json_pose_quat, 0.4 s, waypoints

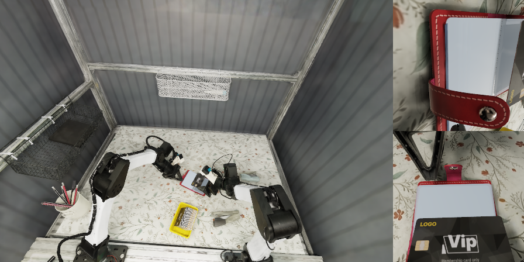R 330 -110 50, 35 76 -55, 91 -42 1, 84. L 346 17 30, -19 -67 -72, -27 -67 70, 0. Camera -78 -69 843, 70 1 -71, 5 -100 3
{"right": {"position": [0.330, -0.110, 0.050], "rotation": [0.254, -0.739, -0.478, -0.401], "gripper": 0.084}, "left": {"position": [0.346, 0.017, 0.030], "rotation": [0.374, 0.912, -0.161, -0.038], "gripper": 0.000}}

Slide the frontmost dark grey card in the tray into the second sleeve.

{"right": {"position": [0.327, -0.104, 0.038], "rotation": [0.278, -0.730, -0.468, -0.413], "gripper": 0.082}, "left": {"position": [0.347, 0.018, 0.030], "rotation": [0.375, 0.912, -0.163, -0.036]}}
